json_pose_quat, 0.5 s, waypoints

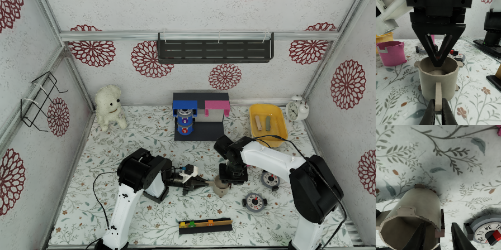R 271 -113 61, 0 0 -100, -9 -100 0, 36. L 279 -15 36, -10 -99 -7, -99 10 1, 7. Camera -124 62 897, 64 -1 -77, -2 -100 0
{"right": {"position": [0.271, -0.113, 0.061], "rotation": [0.001, -0.999, 0.044, -0.001], "gripper": 0.036}, "left": {"position": [0.279, -0.015, 0.036], "rotation": [0.510, 0.493, -0.541, 0.453], "gripper": 0.007}}

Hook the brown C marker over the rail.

{"right": {"rotation": [0.000, -0.999, 0.041, -0.001], "gripper": 0.000}, "left": {"gripper": 0.000}}
